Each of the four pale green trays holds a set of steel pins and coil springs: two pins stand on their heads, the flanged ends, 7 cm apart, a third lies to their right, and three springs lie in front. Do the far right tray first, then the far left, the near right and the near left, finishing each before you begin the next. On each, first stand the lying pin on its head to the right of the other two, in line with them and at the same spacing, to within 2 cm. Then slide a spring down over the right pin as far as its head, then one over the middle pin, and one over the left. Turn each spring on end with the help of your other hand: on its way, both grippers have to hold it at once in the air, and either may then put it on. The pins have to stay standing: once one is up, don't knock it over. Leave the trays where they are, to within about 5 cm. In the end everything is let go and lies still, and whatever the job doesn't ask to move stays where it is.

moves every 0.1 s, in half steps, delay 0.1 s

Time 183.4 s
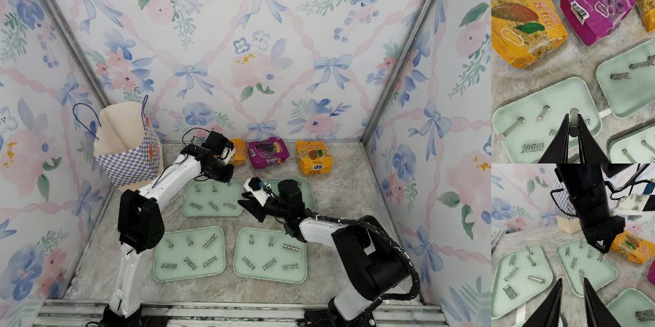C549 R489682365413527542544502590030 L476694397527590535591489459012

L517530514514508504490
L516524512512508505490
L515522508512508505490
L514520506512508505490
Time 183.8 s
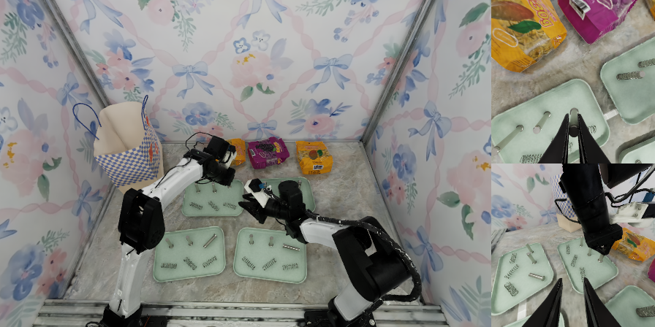C549 R490682365414528542544502590030 L477698398526589538589493456012

L514522504510508505490
L514516506510506505490
L515512508511506503490
L514510506509504502490
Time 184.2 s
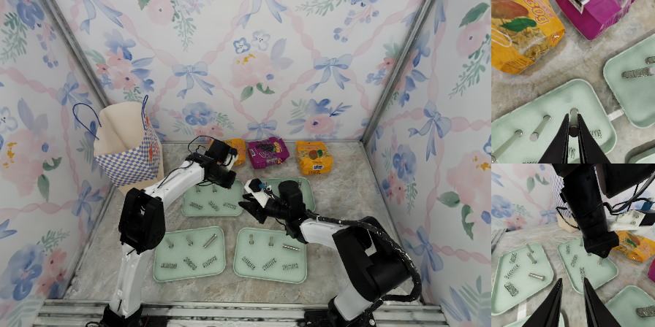C549 R490682365414528542544502590030 L477702398525589539588496453012

L511510503505504503490
L511502503506502500490
L511500503
L513502502
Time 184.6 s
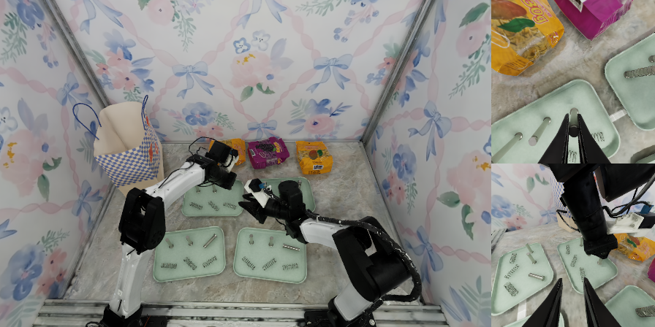C549 R490682365414528542544502590030 L477703399524589540588498452012

L513498502
L511498501
L506498500
hold
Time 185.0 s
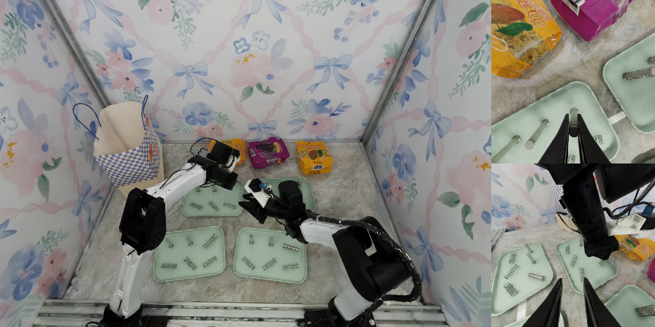C549 R490682365414528543545502589030 L478703399525588541587499451012

hold
hold
hold
hold
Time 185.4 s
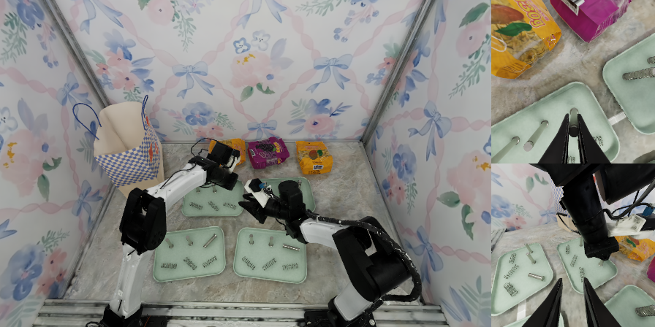C549 R490682365414528543545502589030 L478703399524588542587499451012

L500504500
L500510500
L498516501
L499518502
L499512502
L501512504
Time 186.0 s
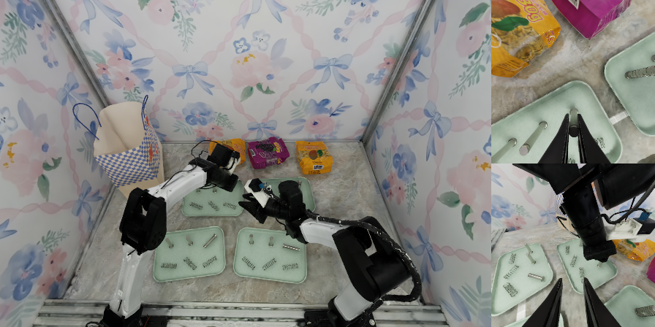C549 R490682365414527543545501589030 L478705398524588541587499451012

L499516504
L499514502
L499520502
L499522502
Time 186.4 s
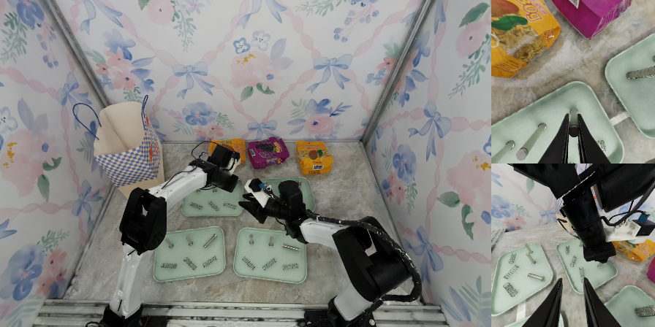C549 R490682365414527543545501589030 L478706399525587542587499451012

L499520502
L498518501
L499516502498500501522
L498514501496500501522
